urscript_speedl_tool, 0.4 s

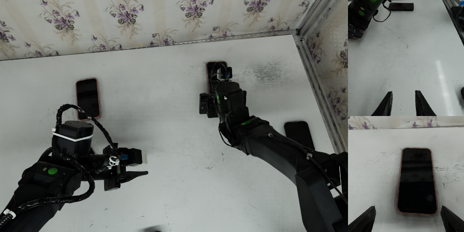R 138 713 357, -7 64 76, 100 1 9, 92. L -84 628 115, 81 58 13, 14 2 -99, 32. Camera 761, 0 93 37, 100 0 0

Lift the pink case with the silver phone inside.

speedl(in_tool([0.002, 0.001, 0.002, 0.01, 0.00, 0.01]), a=5) # right
rq_move(0) # right
speedl(in_tool([0.000, 0.000, 0.000, 0.00, 0.00, 0.00]), a=5) # left
rq_move(167) # left
